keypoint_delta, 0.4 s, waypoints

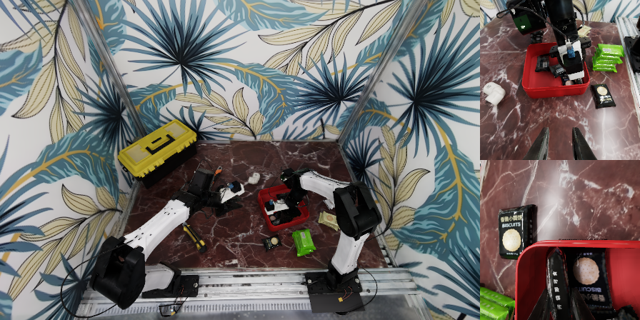R 195 855 351, -33 87 -36, -29 27 92, 19. L 8 720 360, 83 53 15, 19 -1 -98, 22. Camera 895, 2 78 62, 100 -2 0

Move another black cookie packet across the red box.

R499503500498502507503498493 L500500500501500495499500504
